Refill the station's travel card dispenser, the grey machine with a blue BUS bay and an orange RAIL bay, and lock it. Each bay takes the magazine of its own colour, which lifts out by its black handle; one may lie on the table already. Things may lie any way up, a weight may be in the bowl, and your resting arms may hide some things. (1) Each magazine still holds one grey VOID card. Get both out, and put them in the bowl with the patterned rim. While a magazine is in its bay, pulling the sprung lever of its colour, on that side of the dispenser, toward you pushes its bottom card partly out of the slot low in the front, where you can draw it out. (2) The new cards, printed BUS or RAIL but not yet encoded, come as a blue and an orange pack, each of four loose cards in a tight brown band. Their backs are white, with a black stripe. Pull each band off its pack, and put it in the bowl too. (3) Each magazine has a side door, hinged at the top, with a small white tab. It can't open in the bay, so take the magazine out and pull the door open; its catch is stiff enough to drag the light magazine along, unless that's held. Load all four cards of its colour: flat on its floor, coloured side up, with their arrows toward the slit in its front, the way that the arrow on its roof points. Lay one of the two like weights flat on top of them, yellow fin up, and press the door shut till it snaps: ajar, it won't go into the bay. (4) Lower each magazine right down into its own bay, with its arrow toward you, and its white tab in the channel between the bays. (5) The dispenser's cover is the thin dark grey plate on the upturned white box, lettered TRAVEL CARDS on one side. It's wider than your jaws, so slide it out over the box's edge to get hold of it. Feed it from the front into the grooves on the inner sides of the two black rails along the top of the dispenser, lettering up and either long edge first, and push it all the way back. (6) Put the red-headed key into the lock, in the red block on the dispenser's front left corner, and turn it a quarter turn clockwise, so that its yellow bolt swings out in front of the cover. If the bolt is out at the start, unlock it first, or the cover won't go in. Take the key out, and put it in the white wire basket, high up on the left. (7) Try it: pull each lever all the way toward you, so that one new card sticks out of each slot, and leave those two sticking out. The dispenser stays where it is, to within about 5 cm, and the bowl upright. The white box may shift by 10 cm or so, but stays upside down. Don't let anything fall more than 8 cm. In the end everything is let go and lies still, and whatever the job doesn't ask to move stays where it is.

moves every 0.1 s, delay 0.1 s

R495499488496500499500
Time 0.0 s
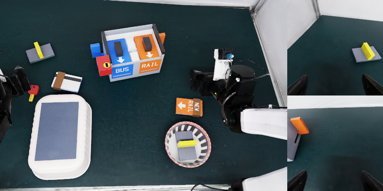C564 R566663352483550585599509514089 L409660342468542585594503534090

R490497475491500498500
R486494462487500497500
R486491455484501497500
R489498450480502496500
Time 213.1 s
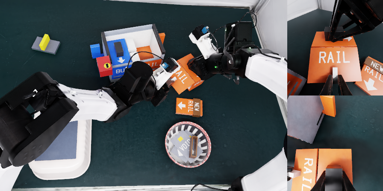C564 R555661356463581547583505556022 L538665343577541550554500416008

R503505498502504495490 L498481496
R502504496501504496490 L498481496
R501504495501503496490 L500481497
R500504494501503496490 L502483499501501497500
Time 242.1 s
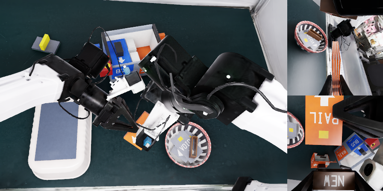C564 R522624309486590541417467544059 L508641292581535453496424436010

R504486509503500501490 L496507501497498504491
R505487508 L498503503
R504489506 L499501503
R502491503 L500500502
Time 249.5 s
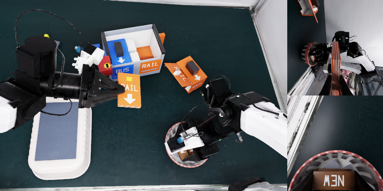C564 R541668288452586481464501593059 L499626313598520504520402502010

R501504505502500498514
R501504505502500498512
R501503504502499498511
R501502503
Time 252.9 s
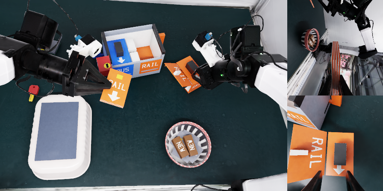C564 R558655345469584544583502555039 L491622313596519479520402502010

R502489514506503500500
R502489513506502500500
R501490512505502500500
R501493508504501500500
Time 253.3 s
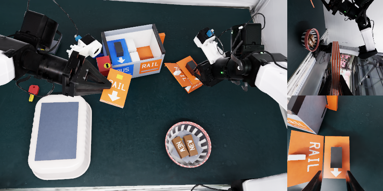C564 R558653348470582548585500553039 L491622313596519479520402502010

R501497504
hold
hold
hold
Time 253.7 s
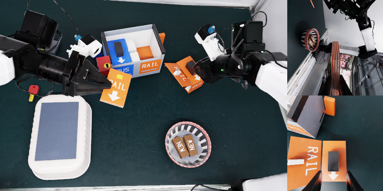C564 R558652349470581550585499553039 L491622313596519479520402502010

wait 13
R497507503
R495513506
R495513506
R494515507
R494513508500500501500
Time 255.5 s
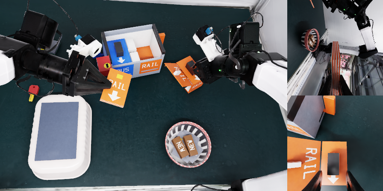C564 R557655350470582549585499553039 L491622313596519479520402502010

R494512510
R494511508
R494510507
R494508507
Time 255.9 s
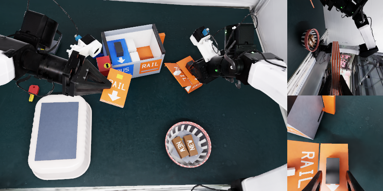C564 R556658352469582549585499553039 L491622313596519479520402502010

R495510507
R495511507
R495508505
R496506504
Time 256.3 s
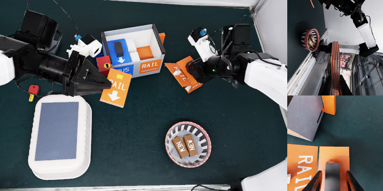C564 R555660354469581549585500553039 L491622313596519479520402502010

R497503503
R498504502
R498504501
R498504501
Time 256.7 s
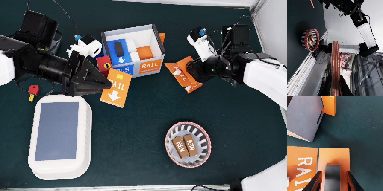C564 R555660354469581550585499553039 L491622313596519479520402502010

R498504501
R498503500499500500462
R499501500500500500462
R500500500500500500480
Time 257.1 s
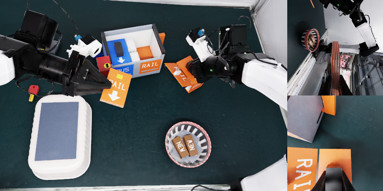C564 R554661354469581549585500553022 L491622313596519479520402502010

R500500500500500500479
R500500500500500500479
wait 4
R500488500
R500476500 L500500501
R496466494500502501490
R492456489500504502490
R487451481502507504490
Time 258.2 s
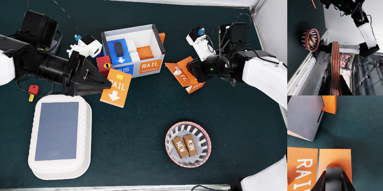C564 R554658352470583547585501552022 L491623313596519479520402502010

R484450478503510505490
R484455475502513506490
R485462472500514506490
R488469469498515505490
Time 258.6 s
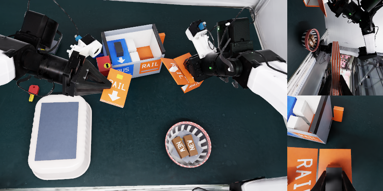C564 R547645345470580552589504545022 L491623313596519479520402502010

R489472468497516505490
R490472468497516505490
R491471469498516505490
R491470470498516505490
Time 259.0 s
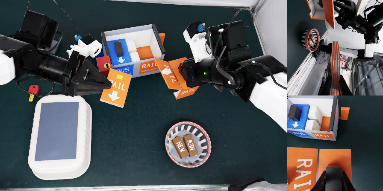C564 R541638335472581552593510535022 L491623313596519479520402503010

R492467471499517505490
R491463472500517505490
R491459474502518506490
R492458474502518506490
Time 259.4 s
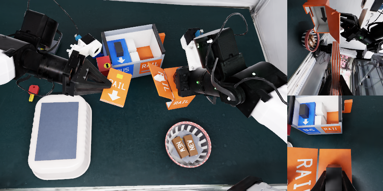C564 R535632325475582552596514524022 L491622313596519479520402502010

R494459474502519506490
R497463477502518505490
R500466480502517504490
R506474489502513503490
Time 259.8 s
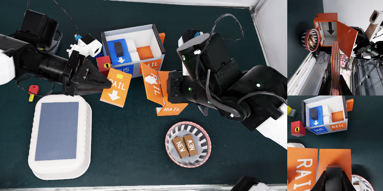C564 R529625317478582554598518512022 L491622313596519479520402502010

R510480495503510502490
R511484500503507501490 L510502499
R509485501504505501490 L520504498
R507484501504503501490 L529507499
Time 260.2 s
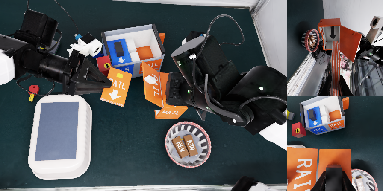C564 R530624315481582554598519505022 L493623314596519479520402502010

R506483502505503501490 L535507497
R505484501505502501490 L531504501
R503488501504501501490 L526503504
R502494500 L516504505
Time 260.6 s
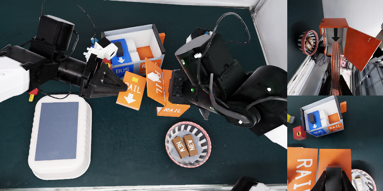C564 R532619316482580558598520504022 L502624313596519478520402501010

L509505503
L505505500
L503505499
L503504498
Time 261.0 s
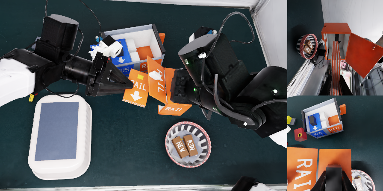C564 R532619316482580558598520503022 L504625314596519479520402503010

L502501499
hold
hold
hold
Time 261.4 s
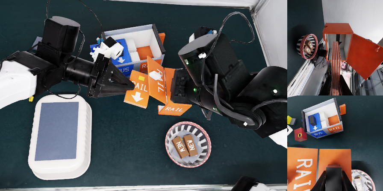C564 R532619316482580558598520503022 L505625314596519480520402502010

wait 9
L507502498501500500491
L513503497502499499491
L515502497
L515500502
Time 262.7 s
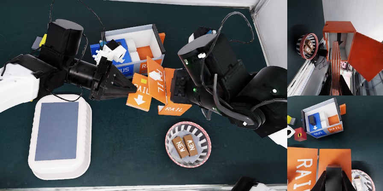C564 R532619316482580558598519504022 L507627311596520478521402502010

L513498507502498499491
L510498508
L507499509
L504496512501498498491
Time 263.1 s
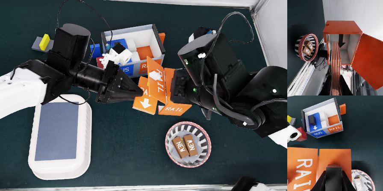C564 R532619316482580558598519504022 L510629312596520478521402502010

L503495514502496498491
L502494515503495498491
L502493514503493498491
L503494513503492498491
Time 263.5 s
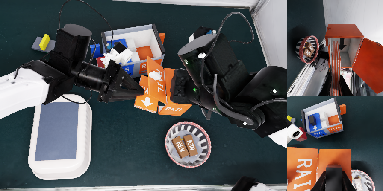C564 R532619316482580558598519504022 L511629314596520481520402501010

L502495510502493499491
L501493509502495499491
L501491507503497498491
L501491507503497498491
